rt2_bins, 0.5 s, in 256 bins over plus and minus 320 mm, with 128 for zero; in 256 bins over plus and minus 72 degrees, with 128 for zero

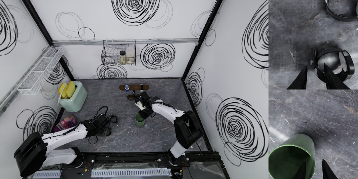R 285 -132 83, 19 14 -97, 61 -79 0, 30. L 185 174 34, 32 -3 -95, -18 -98 -3, 32. Camera -137 -53 882, 65 -1 -76, -2 -100 0

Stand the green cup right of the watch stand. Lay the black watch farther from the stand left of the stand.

0 128 128 127 128 128 128 179 128 128 127 128 128 128 172
